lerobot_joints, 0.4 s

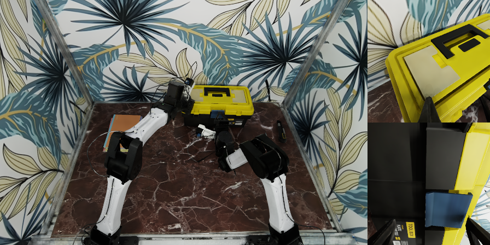R joints 25 130 57 72 29 -91, 525 -143 109, 100 -6 -1, 2 2 100, 94. L joints -26 130 114 -15 6 3, 579 3 190, 71 -47 -52, -54 -84 1, 0. Camera -116 48 897, 62 -2 -78, -1 -100 1
{"right_j1.pos": 25.1, "right_j2.pos": 130.3, "right_j3.pos": 57.4, "right_j4.pos": 72.4, "right_j5.pos": 29.1, "right_j6.pos": -91.4, "right_grip.pos": 99, "left_j1.pos": -26.1, "left_j2.pos": 130.3, "left_j3.pos": 114.4, "left_j4.pos": -14.9, "left_j5.pos": 5.8, "left_j6.pos": 2.8, "left_grip.pos": 0}

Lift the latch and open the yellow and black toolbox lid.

{"right_j1.pos": 24.4, "right_j2.pos": 130.1, "right_j3.pos": 60.9, "right_j4.pos": 74.3, "right_j5.pos": 27.2, "right_j6.pos": -93.0, "right_grip.pos": 99, "left_j1.pos": -26.0, "left_j2.pos": 131.8, "left_j3.pos": 113.8, "left_j4.pos": -17.2, "left_j5.pos": 7.0, "left_j6.pos": 3.8, "left_grip.pos": 0}
